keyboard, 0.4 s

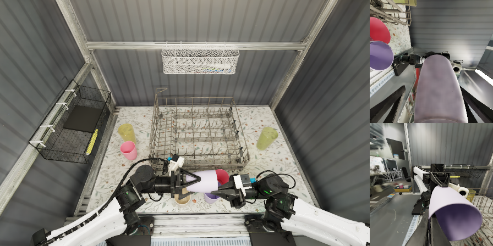R 100 593 180, -99 -12 -6, -6 0 100, 5. L 37 606 208, 100 4 3, 4 -100 3, 94. Camera 884, 0 77 63, 100 0 0

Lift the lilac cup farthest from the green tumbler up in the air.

R> d1 x5
